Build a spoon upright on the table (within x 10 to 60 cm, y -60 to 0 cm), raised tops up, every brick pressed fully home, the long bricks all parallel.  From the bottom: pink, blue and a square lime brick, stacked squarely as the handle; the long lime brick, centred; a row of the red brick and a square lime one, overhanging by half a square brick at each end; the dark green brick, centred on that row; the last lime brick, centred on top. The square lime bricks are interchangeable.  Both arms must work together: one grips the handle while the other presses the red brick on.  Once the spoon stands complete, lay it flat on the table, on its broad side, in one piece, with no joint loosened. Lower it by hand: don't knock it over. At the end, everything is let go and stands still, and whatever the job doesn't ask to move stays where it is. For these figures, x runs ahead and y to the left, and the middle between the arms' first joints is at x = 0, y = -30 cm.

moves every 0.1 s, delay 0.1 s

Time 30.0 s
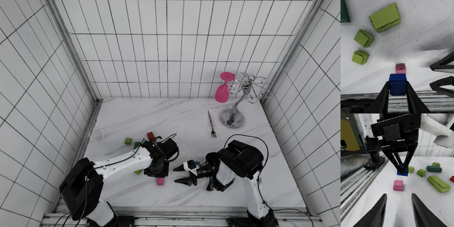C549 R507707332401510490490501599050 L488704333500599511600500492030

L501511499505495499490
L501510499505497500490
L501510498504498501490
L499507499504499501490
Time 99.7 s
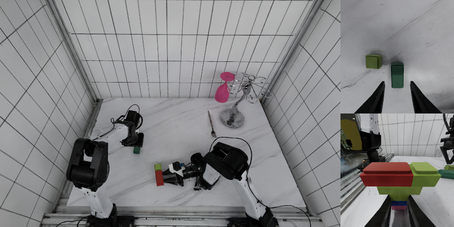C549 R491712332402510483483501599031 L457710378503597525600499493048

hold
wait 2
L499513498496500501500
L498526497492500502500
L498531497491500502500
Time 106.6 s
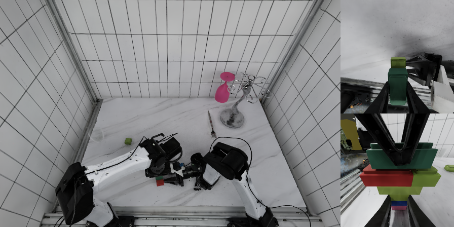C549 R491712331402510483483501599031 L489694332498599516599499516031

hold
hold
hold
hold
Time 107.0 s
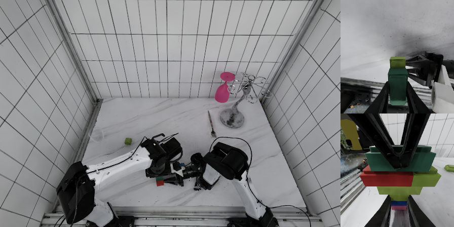C549 R491712331402510483483501599031 L489695331498599514599500515031

L499501500
L499503500499500502490
L499503500
L499503500
L499505500
L499509500500500500490
L499513500
L499517499
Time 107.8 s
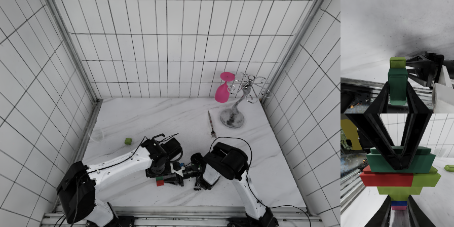C549 R491712331402510483483501599031 L489695331498599514599500515031

L498517498
L498516499
L498514499498500502490
L498513499498500503490
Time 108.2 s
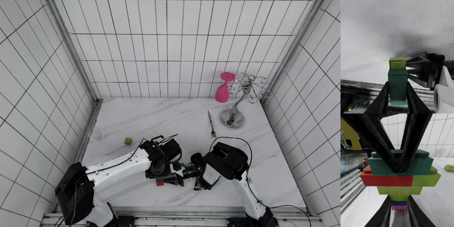C549 R491712331402510483483501599031 L489696331500599516599498515031

L499512498498500503490
L499512498498500502490
L498512499498500503490
L498512499498500503490
L498512499498500502490
L498512499
L498512499498500502490
L499512498498500502490
L499512498498500502490
L499506498498500503506
L499500498498500502500
L499500499498500502514
L499500500499500502509
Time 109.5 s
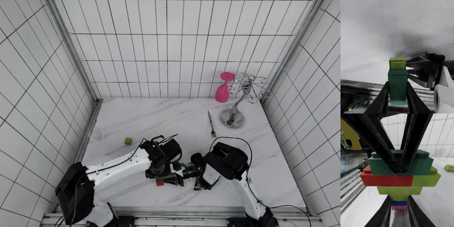C549 R491712331402510483483501599031 L489696331499599515599498515033

hold
L500496500
L499496500
L499496500
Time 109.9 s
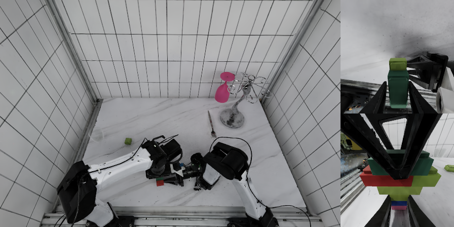C549 R491712331402510483483501599031 L489697331498599514599500515040

L500496501
L501482501
L501469501
L500457501
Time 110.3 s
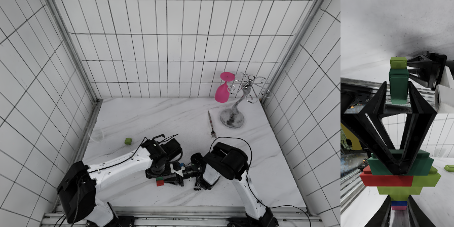C549 R491712331402510483483501599031 L489694332498599514599500515040

L497453498
L479466512499501502500
L462481528499502503500
L446498545499506504505
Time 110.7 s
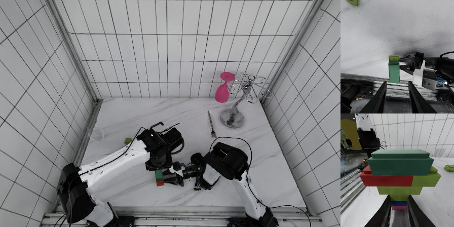C549 R491712331402510483483501599031 L491681334501599517599497514040

L442503555501511503505
L448510560503516501507
L453516564505519499500
L458525566506521499500
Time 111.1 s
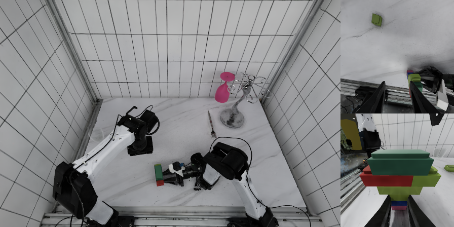C549 R491712331402510483483501599031 L468682352496599514599502514047

L459529568508522498500
L462537567509522498500
L462542567510521498500
L469544560510518498500
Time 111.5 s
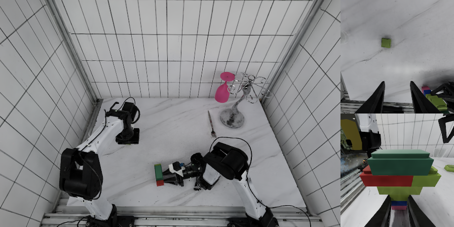C549 R491712331402510483483501599031 L454691368498599516600502502048

L475544552509516498500
L485535541508512498500
L490528533508509498500
L496515523507506498500
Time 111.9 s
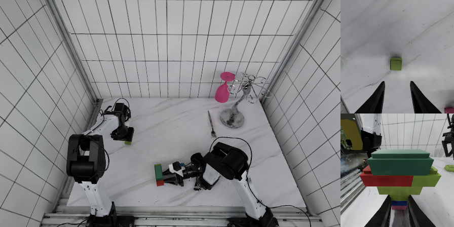C549 R491712331402510483483501599031 L443707383501598518599501488048

L499506517507504498500
L501502511505502498500
L502502508504501498500
L501502506503500498500
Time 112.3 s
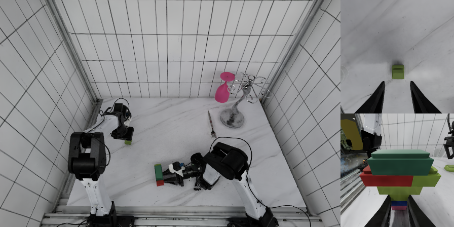C549 R491712331402510483483501599031 L442710387502598522599502484048

L501503506503500498500
L501503504
L500503502
L500503500
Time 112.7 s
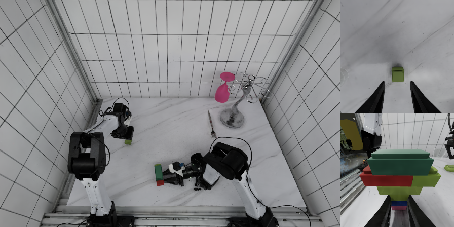C549 R491712331402510483483501599031 L442709388503597524599501484048

L500502500
L500502499
L500502498
hold
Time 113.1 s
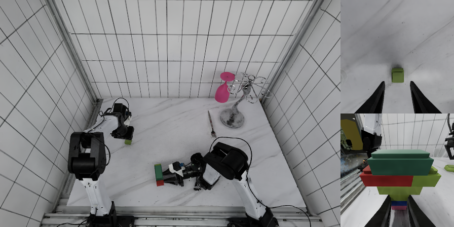C549 R491712331402510483483501599031 L442710389504597525599500484048

hold
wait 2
L499513499496500500500
L499525499493500500500
L499529499492500500500
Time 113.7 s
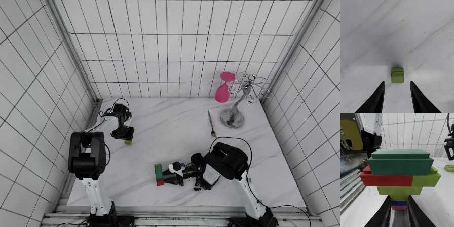C549 R491712331402510483483501599031 L442712388504597522599500484048

L499523502494500500500
L499507506
L499497509
L500496507
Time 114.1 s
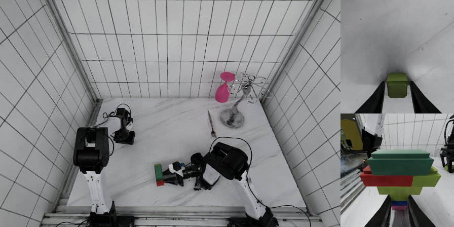C549 R491712331402510483483501599031 L442721386503599514599499485048

L500496507
L500496506
L500496506
L500495506
L500495506
L500497504
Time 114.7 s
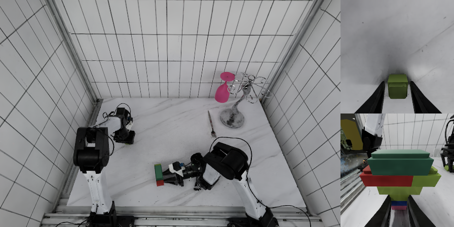C549 R491712331402510483483501599031 L442721387503599515599499485048

hold
L500500499499500500460
L500500499499500500460
L500500499499500500470
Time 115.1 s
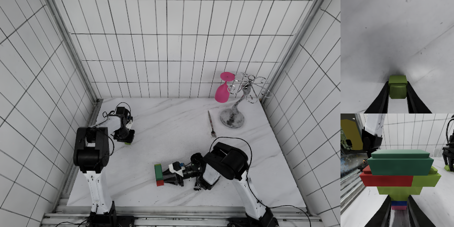C549 R491712331402510483483501599031 L442720388503599516599499484030

L500500498499500500470
L500500498499500500470
L500490499
L500480499
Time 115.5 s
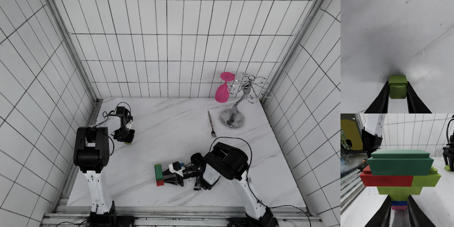C549 R491712331402510483483501599031 L442720388503599516599499484030

L500467500
L500458499
L508446489
L515435479501499500490
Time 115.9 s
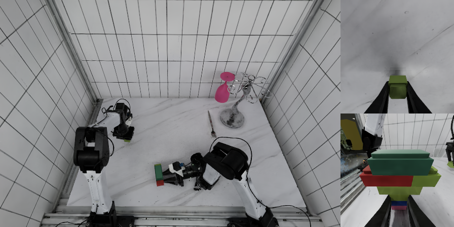C549 R491712331402510483483501599031 L442714389503599514599499485030

L529430463502495500490
L539430455502491500490
L546440444501488501490
L546452437498485501490
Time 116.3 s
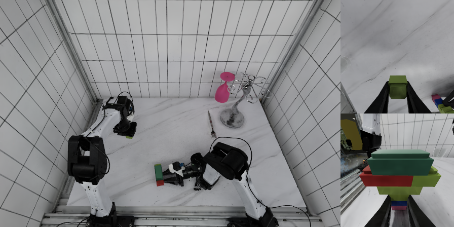C549 R491712331402510483483501599031 L452694381505598518599498486030

L543465432497483502490
L542472431496481502490
L541477430497480503490
L540479431499479503490
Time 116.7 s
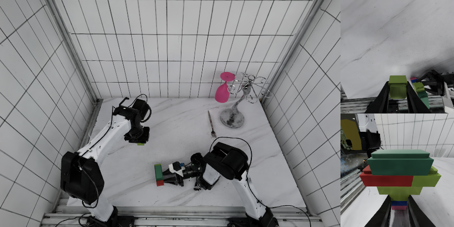C549 R491712331402510483483501599031 L468682364505599517600497492030

L535487435499479503490
L529493439500479503490
L517503453501481503490
L508509464502485504490
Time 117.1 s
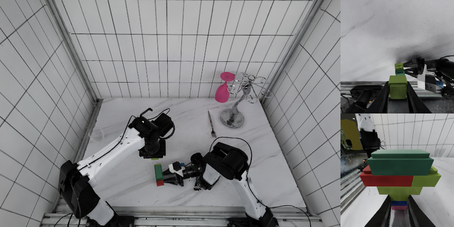C549 R491712331402510483483501599031 L486677343503599515600497502030

L499513479503488503490
L496515488504491502490
L496514495505493501490
L498512498505495500490
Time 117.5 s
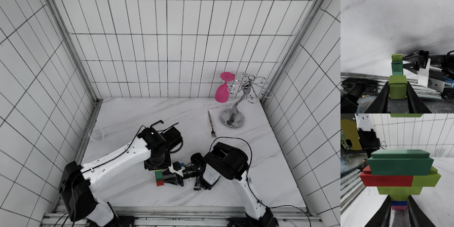C549 R491712331402510483483501599031 L489683333498599512599501511030

L499508500506496499490
L499507499506497499490
L498503499505498500490
L497499501505498500490
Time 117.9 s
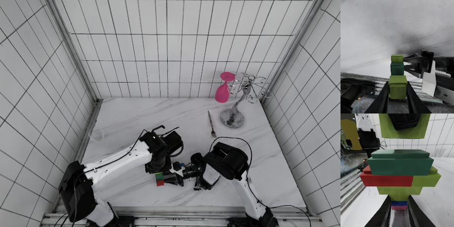C549 R491712331402510483483501599031 L489687332497599512599501514030

L496497502505498500490
L495497501505498500490
L495497501505498501490
L494497500504498501490
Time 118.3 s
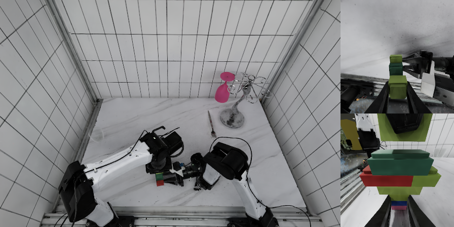C549 R491712331402510483483501599031 L490688332498599513599500514030

L495497500504499501490
L496498500
L498499500
hold
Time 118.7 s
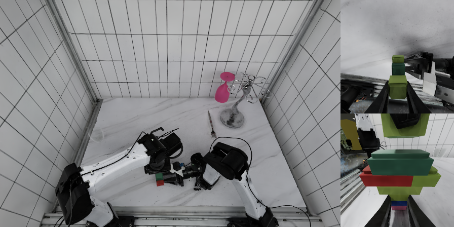C549 R491712331402510483483501599031 L489687332498599516599500515030

hold
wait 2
L501503499
L501506499
L502508498
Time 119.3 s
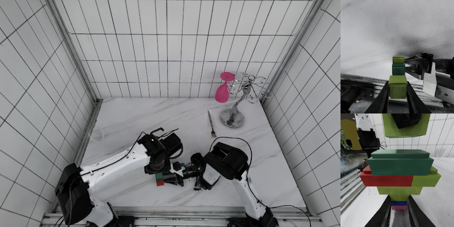C549 R491712331402510483483501599031 L488687332497599517599500515030

L502508498
L503507499
L502506499
L502503500
